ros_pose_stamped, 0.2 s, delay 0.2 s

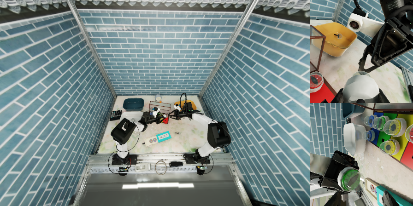R 336 -97 155, 13 90 -42, 6 -43 -90, 54. L 328 -33 151, 30 -95 -11, -81 -32 49, 40. Camera -107 61 891, 63 -1 -77, -1 -100 1
right_pose: {position: {x: 0.3363, y: -0.0965, z: 0.1550}, orientation: {x: -0.842, y: 0.008, z: -0.070, w: 0.535}}
right_gripper: {position: 0.0539}
left_pose: {position: {x: 0.3277, y: -0.0332, z: 0.1510}, orientation: {x: 0.695, y: -0.270, z: 0.419, w: 0.518}}
left_gripper: {position: 0.0396}

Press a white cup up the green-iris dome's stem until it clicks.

right_pose: {position: {x: 0.3340, y: -0.0963, z: 0.1572}, orientation: {x: -0.736, y: 0.400, z: 0.197, w: 0.509}}
right_gripper: {position: 0.0543}
left_pose: {position: {x: 0.3293, y: -0.0315, z: 0.1519}, orientation: {x: 0.694, y: -0.270, z: 0.421, w: 0.518}}
left_gripper: {position: 0.0295}
